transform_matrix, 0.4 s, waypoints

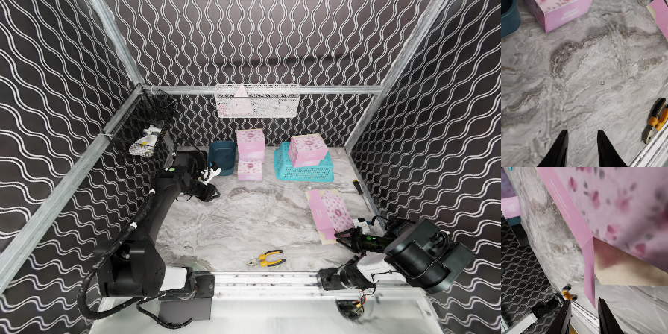R 138 -310 58, 39 68 -62, -48 -42 -77, 25. L 307 202 178, 23 -51 -83, -61 -74 29, 30. Camera -60 72 799, 63 -3 -78, -5 -100 0
right matrix: 0.783 -0.482 0.393 0.138 -0.601 -0.424 0.677 -0.310 -0.160 -0.766 -0.622 0.058; gripper: 0.025
left matrix: 0.759 -0.607 0.233 0.307 -0.435 -0.741 -0.512 0.202 0.484 0.287 -0.827 0.178; gripper: 0.030

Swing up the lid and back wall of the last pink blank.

right matrix: 0.793 -0.469 0.388 0.134 -0.591 -0.443 0.674 -0.317 -0.144 -0.764 -0.629 0.052; gripper: 0.024
left matrix: 0.760 -0.607 0.233 0.307 -0.435 -0.741 -0.511 0.202 0.483 0.287 -0.827 0.178
